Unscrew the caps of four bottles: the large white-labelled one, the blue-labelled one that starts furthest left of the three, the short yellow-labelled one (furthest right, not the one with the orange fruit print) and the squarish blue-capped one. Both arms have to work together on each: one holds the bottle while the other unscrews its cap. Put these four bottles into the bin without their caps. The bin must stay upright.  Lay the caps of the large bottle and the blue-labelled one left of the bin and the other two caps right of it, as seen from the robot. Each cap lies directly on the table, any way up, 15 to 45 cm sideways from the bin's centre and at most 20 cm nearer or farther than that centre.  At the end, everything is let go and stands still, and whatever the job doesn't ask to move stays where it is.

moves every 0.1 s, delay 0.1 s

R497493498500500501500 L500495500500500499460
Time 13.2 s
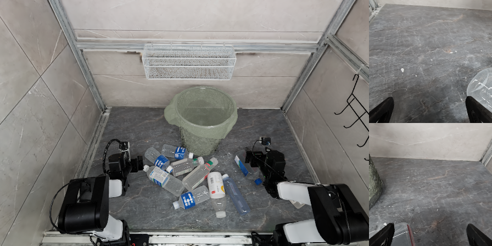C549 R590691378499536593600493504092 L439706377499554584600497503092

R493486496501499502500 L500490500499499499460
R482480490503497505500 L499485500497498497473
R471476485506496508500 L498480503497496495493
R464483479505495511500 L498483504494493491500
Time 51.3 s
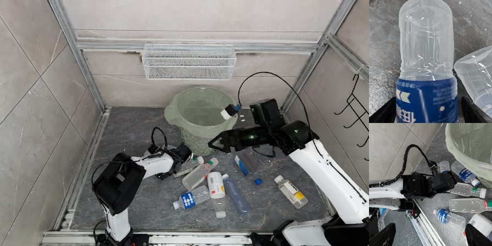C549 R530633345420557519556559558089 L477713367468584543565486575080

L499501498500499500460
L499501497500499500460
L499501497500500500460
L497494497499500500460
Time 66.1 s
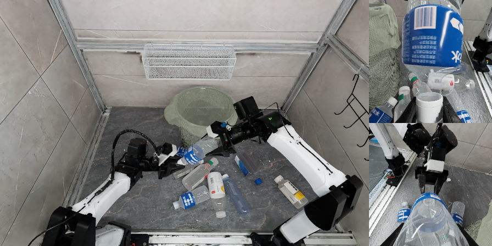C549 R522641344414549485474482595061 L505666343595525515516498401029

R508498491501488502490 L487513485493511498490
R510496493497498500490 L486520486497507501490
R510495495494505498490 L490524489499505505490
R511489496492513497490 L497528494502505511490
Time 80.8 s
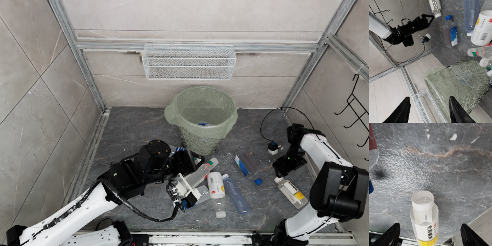C549 R617696348508599491587497550078 L517637329580542543449586509048

R499506484491499502500 L505477493505504491500
R499506484491499503500 L504478493505504491500
R499506484491499503500 L504478494505504491500
R499506484491499503500 L504478494505503491500
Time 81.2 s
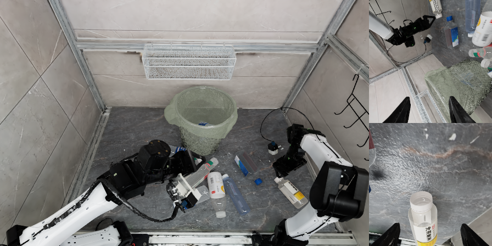C549 R617696348509599491587497550078 L517637328580541543450586510048

R498505485491499503500 L504480495504503492500
R497503488493499502500 L504487497503502494500
R498501492496499501500 L503494500501501497500
R499500496 L501498501
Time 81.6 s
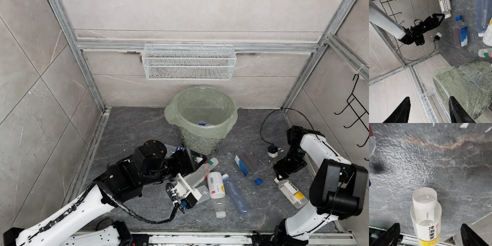C549 R617698345507599484586502551078 L518631327584534542456589515048

R499500498
L500502501
L500502501
L500502501
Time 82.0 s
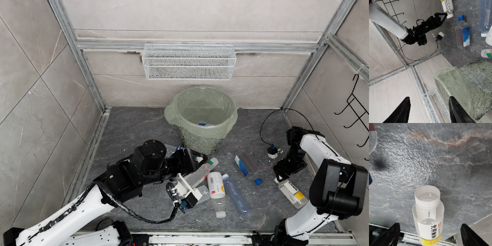C549 R617698344507598483586503551078 L519631327585533542457589515048

L499502501
L499502501
L500502501
L500502501
L500502501
L499502501
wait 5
R498509503500501500479 L500501500500500500540
R496518504500501500479 L500501500500500500540
R496523505500501500488 L500501500500500500522
R495524506
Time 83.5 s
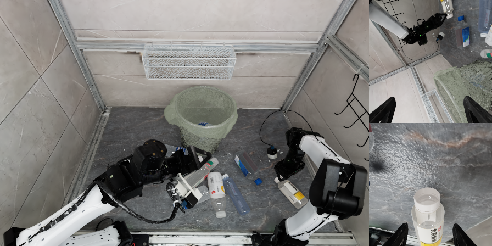C549 R617700344507598483586503551058 L519631327585533541457589515087

R495523508
R496518507
R497516505
R498515504
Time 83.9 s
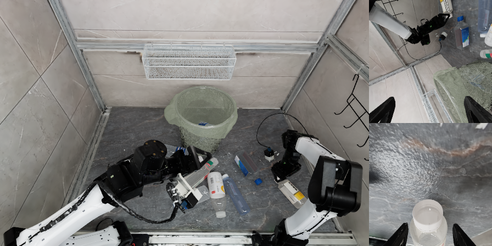C549 R616705346507598484586502551057 L519631327585534541457589515088

R497515503
R497516503
R497516502
R497514502
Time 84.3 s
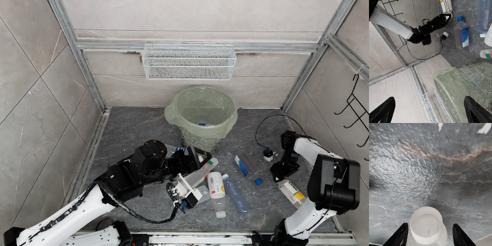C549 R616708346507599485586501551057 L519631327585534541457589515088

R497511501
R498508501
R498507500
R498507499
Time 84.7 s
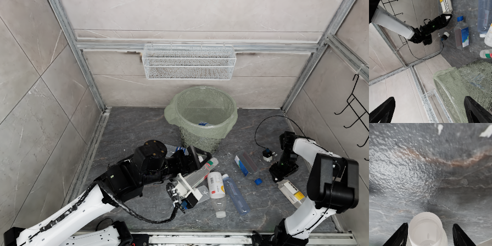C549 R616709347508599485586501551057 L519631327585534541457589515088

R498507499
R498506499
R498503499
hold
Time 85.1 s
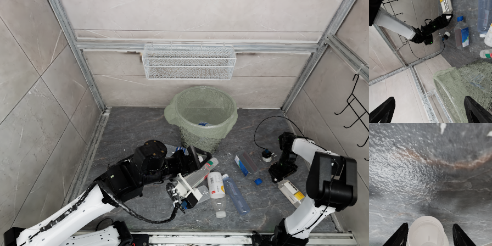C549 R615711347507598483586502550057 L519631327585534541457589515088

hold
hold
hold
R499500500500500500460
R497500500500500500460
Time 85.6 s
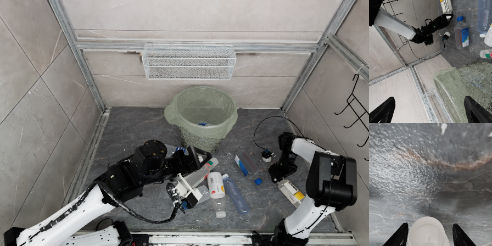C549 R615711347507598483587502550048 L519631327585534541457589515088

R497500500500500500461
R498500500500500500462
R499489499500500501462
R499477499
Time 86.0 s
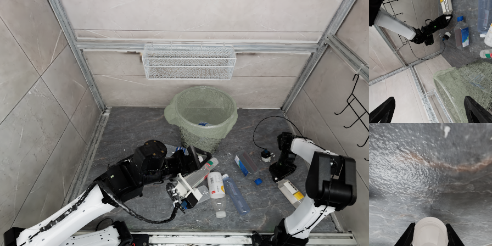C549 R614711347508598483586502550039 L519631327585534541457589515088

R490461498501506503490
R481446500503511506490
R470443499504518509490
R462447495503522512490
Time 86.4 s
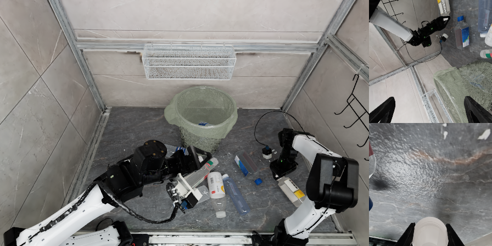C549 R612702347504598483589504546039 L519631327585534541457589515088

R456457491500525514490
R453461491499526515490
R451461495499527515490
R450459498500528516490
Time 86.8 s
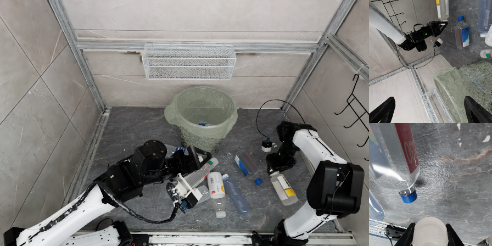C549 R600691347490598484596514526039 L519631327585534541457589515088

R449457502500528516490
R447457504500529516490
R446455507499529516490
R446453509499529517490
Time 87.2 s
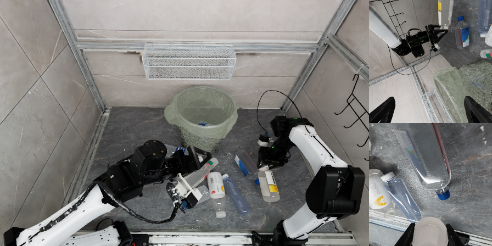C549 R585682349475596488597526502039 L519631327585534541457589515088

R448450510499529518490
R450449511499529518490
R452447510499528518490
R454445509499528518490
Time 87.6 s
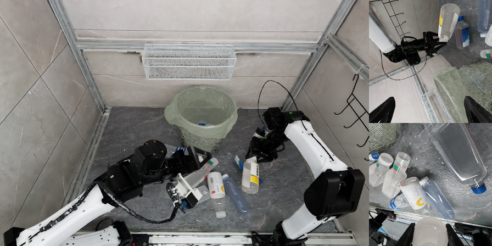C549 R571671352460592495590538477039 L519631327585534541457589515088

R457442508498528519490
R459439508498527519490
R460436509499527520490
R461435508499526520490
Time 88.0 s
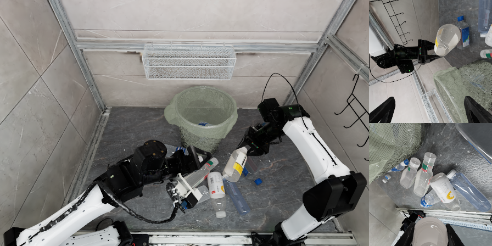C549 R559658355448586503575547453039 L519631327585534541457589515088

R465439508499524519490
R469442509501522518490
R479455508503515514490
R488467506504509511490
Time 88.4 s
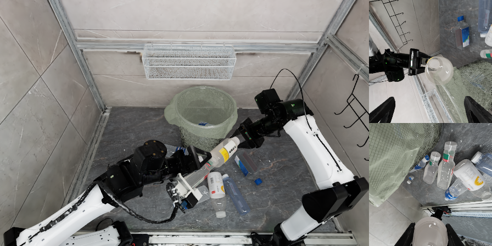C549 R549646357440579511556552436039 L519631327585534541457589515088

R494473505506505508490
R495475504507502507490
R495476504509501507490
R495476504509500507490
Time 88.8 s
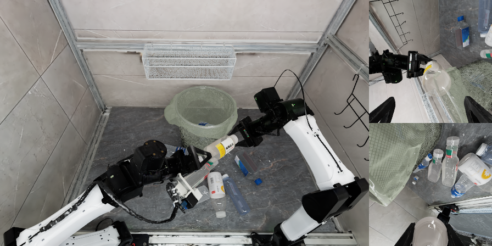C549 R548644358439578513550551430039 L519631327585534541457589515088

R496479503509499506490
R498484502506499504490
R499492502504499502490
hold
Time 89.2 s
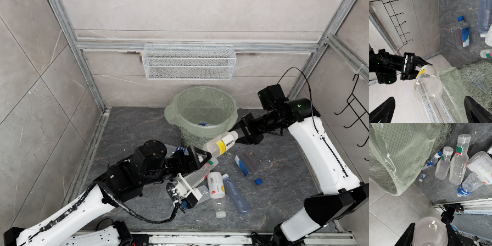C549 R547639358435574518547558434039 L519631327585534541457589515088

R500502501
R501503500
R501503500
R501503499
R501503499
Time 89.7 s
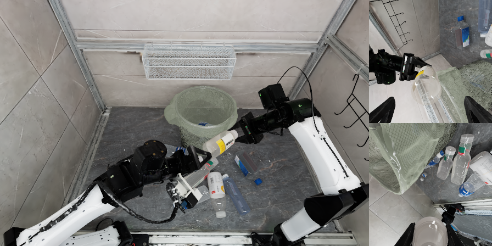C549 R546638358434573519547560435039 L519631327585534541457589515088

R501503499
R501503499
R500502499
hold
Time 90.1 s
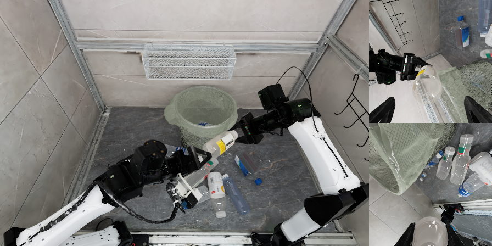C549 R547639358434573519548559435039 L519631327585534541457589515088

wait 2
R495499495 L507500506
R491497491 L512500510
R491497491 L514500511
R492497492 L514498511
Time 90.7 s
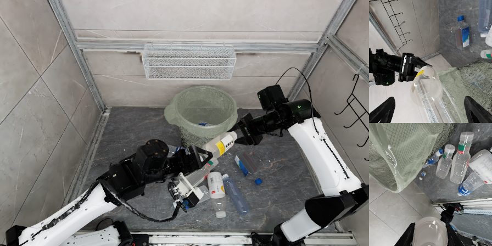C549 R545638356434573518548560436039 L520633328584535541456589514088

R494499495499503499490 L511493510
R495500497499503498490 L510491510502500497500
R495500498499503498490 L510490510502500497500
R496500498499503499490 L509491509502501498500
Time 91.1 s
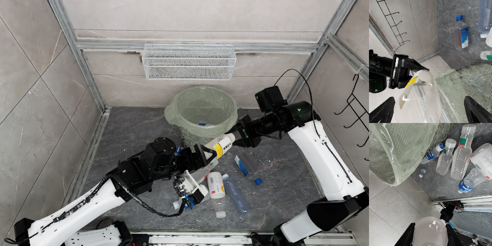C549 R543637354434573517549560436039 L524635330584536541455589514088

R496499499500503499490 L509491509
R496499498 L509490508
R496500499 L509490507502501498500
R498501500 L507490504502501498500
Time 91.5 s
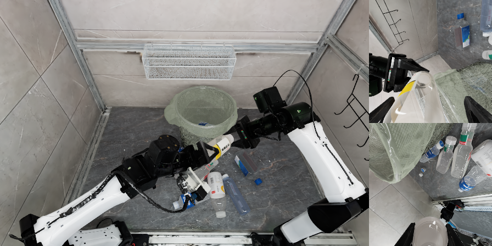C549 R541636352433573517548560436039 L526635333583536542455588513088

R499502502500503498490 L504490503502501498500
R500502503500503498490 L503489502502501498500
R500501503 L503490501502501498500
R500501503 L503490501
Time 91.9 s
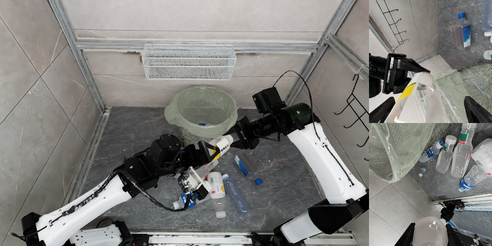C549 R541636352434573518548560436039 L526635333584536542456589513088

R500501503 L503490501
R500501503 L502492501
R500500502 L502496501
hold
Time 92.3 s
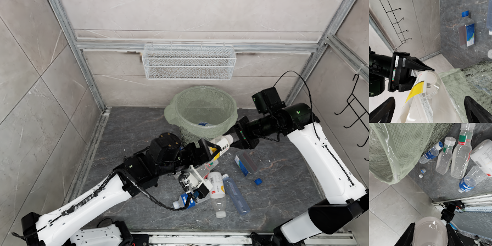C549 R541637352435574519548559435039 L527633334584534542457589515088

hold
hold
hold
hold
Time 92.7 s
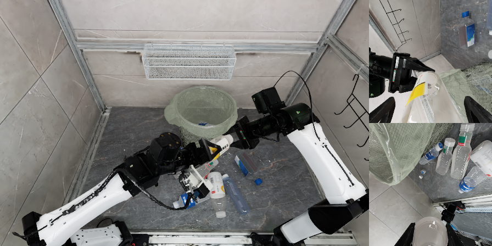C549 R541637352435574519548559434039 L527633334585534542457589515088

L500499500500500500460
L500499500500500500460
L500500500500500500460
L500500500500500500460
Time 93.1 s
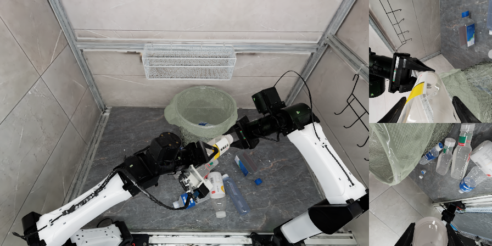C549 R541637352435574519547559435039 L527633334585534541457589515056

L500500500500500500460
L500500500500500500460
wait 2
R500500500502500503490 L500500500494499494490
R499500501505501506490 L500500500489497489490
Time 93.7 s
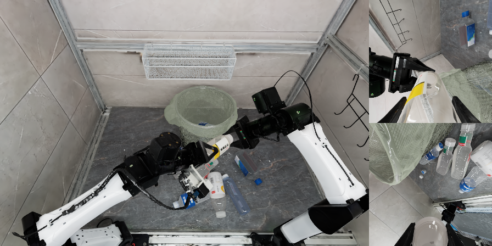C549 R541637352435574520547559435039 L527633334585534542457589515056

R499500501508502509490 L500500499484495484490
R499498500510502511490 L501498498481494480490
R498493502512502512490 L499494500479492477490
R497491504513502513490 L499492501479492476490
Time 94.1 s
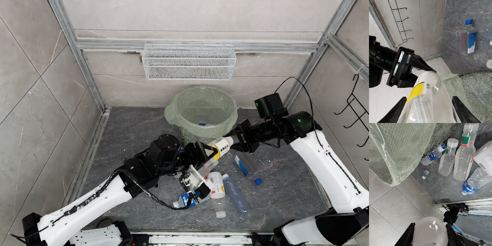C549 R541639352432569525542565436039 L528634333587530540466594502056

R496491504513502513490 L498493502479491476490
R496493503512501513490 L498495502479492477490
R496493503511501513490 L498495502479492477490
R496493503511501513490 L498495502479492477490
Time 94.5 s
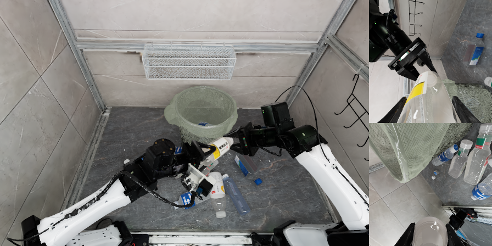C549 R541638352427559535534575444039 L528633333589520541486597481056

R497492504511501513490 L498494502480492477490
R497492504512501513490 L498494502480491477490
R498491504512501514490 L498494502480491477490
R498491504512502514490 L497494502480491477490
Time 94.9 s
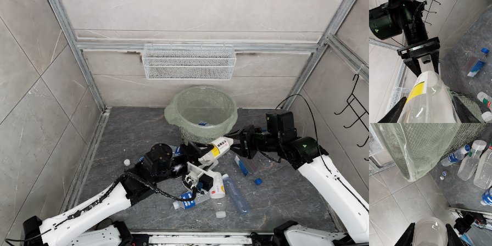C549 R542638352423548542525583451039 L529633334589512544506592462056

R498491504512502514490 L496494502480491477490
R498490504512502513490 L496493501480491477490
R499490504513501513490 L496493501480491477490
R499489504513501513490 L496493501480491476490
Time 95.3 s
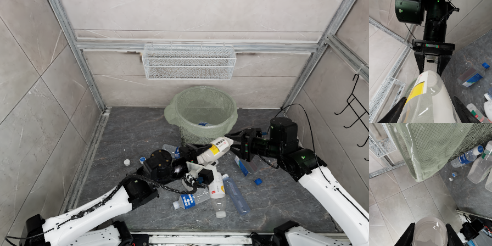C549 R542638353421536549514590458039 L529632334587505549526580446056

R499489503513501513490 L495494501480491476490
R498489502513501513490 L495494501481492476490
R498488500514501513490 L495494501481492476490
R498488500514501513490 L495494501481492476490
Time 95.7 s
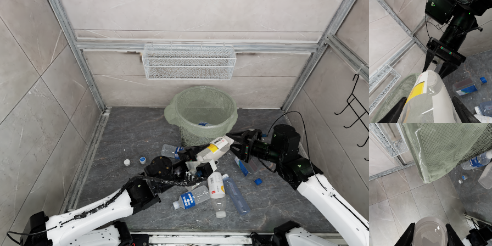C549 R543639354419523555504594466039 L529631335583499556544563436056

R506491507511501510490 L492494497486494482490
R514494515508501507490 L489494495491496487490
R521503520508500501490 L492490505493495491490
R524514522509500496490 L495488517493493494490
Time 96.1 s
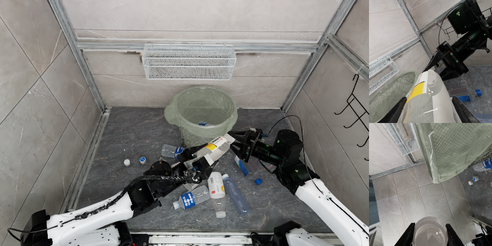C549 R545637356419512557496597475039 L528629334580494560555546431056

R521524517511498490490 L500485530491491496490
R520529513514497487490 L501480538490490497490
R515525509514497488490 L500486533490492498490
R516527509515497486490 L499491533489493499490
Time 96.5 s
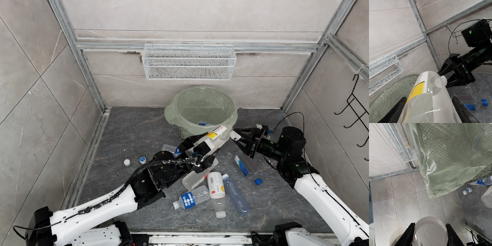C549 R553643363421514559503598481039 L529621343575493566562539432056

R518528511516498485490 L500494534488493500490
R516524510514498487490 L500497529489494501490
R517528512514498485490 L500497530488495500490
R518529513516498484490 L499498532487495500490
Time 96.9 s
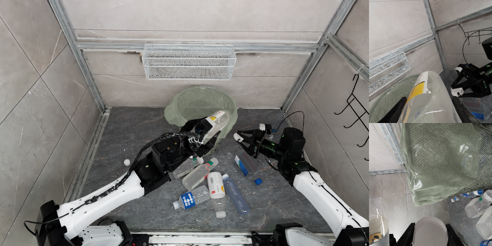C549 R558650366422518560515598491039 L529616354570497571568532435056

R516525511514498486490 L499500527489496501490
R518528512514498485490 L499503529487496501490
R519528514516498484490 L499505532486497501490
R516524512513498487490 L499505527488497501490
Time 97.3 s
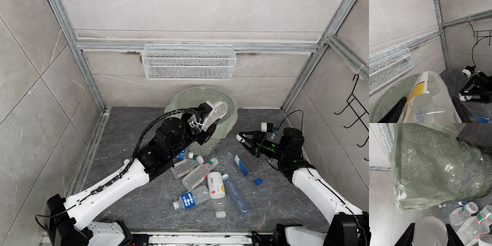C549 R563657371425522562529596502039 L529612364566502575572525436056

R517528513513499486490 L498511529486496501490
R519528515515498484490 L497515531484496502490
R517524513513499487490 L498512526486497501490
R520528514513499486490 L495518531485495502490
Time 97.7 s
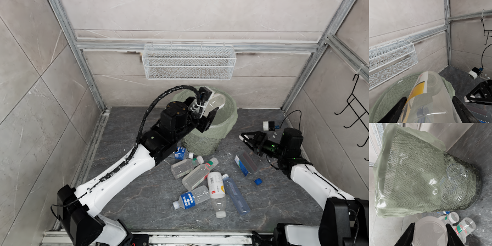C549 R568664376428525565542590511039 L528612375562510577575518437056

R521528514515498484490 L496523531483495502490
R519525512513499486490 L498520526486496502490
R521528513513499485490 L496526528484495503490
R522528513515498484490 L496530528483495504490
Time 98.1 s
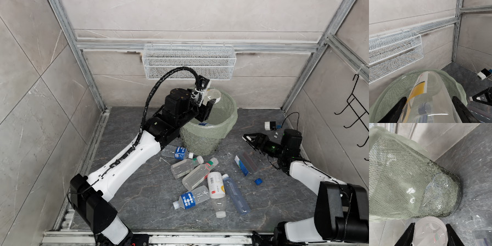C549 R574672380431528567553583519039 L527615386558520579579511439056

R521525512513499486490 L496524523485496503490
R523528512513499485490 L496529524485496504490
R523528512515499483490 L497534523483496506490
R520523509513499486490 L499528518486496505490
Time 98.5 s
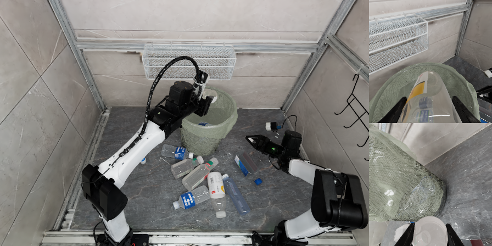C549 R580680385435530570563572528039 L526620395554531578581505442056

R522526510513499484490 L500533517486496507490
R523526511514499482490 L500538516484496508490
R526531513515500479490 L502540518485496510490
R528532514515500478490 L501547519484495512490
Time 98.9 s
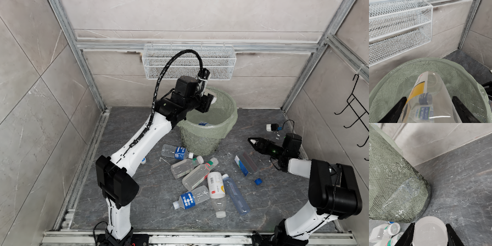C549 R586688388439532572572559535039 L528627403551541576582503443056

R526527514516500477490 L501555514483495514490
R526524515516500477490 L501558512483495515490
R520515512514500481490 L498547505487496513490
R518515511512500483490 L497547503488495513490
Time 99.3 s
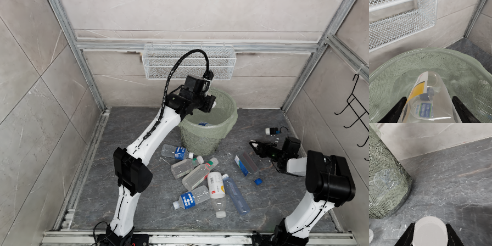C549 R592698391444536575582540541039 L531639409545555571583504445056

R516515510511500484490 L496546502489495513490
R516518509509501485490 L496543504491495513490
R515517507508501487490 L497542502491496512490
R513515506507502490490 L497539499492496511490
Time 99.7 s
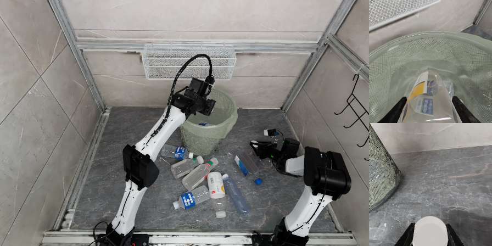C549 R595703393448537577585525546039 L530650412537564567585506447056

R511514505506502492490 L497532498493497510490
R510513504504502494490 L497526497495497508490
R509512503503501495490 L498522497495498507490
R508510502503501496490 L497522496495498507490
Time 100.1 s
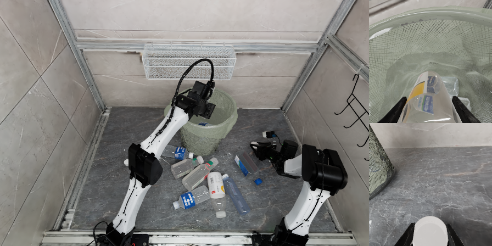C549 R596708395450537578587518546039 L530657413532569565585509449056

R508510502503501496490 L498524496495498507490
R508510501502502497490 L498525496495498507490
R508510501502502497490 L498523496495498507490
R508509501501502497490 L498523496495498507490
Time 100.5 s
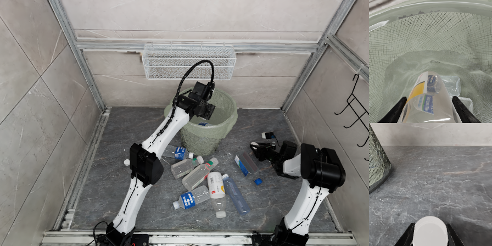C549 R597710395451537579587515547039 L530660414531570564586509449056

R507507500501502498490 L498520496496498507490
R507505500 L498516495497498506490
R506505499 L498512494497498505490
R506506499 L499511494497499505490
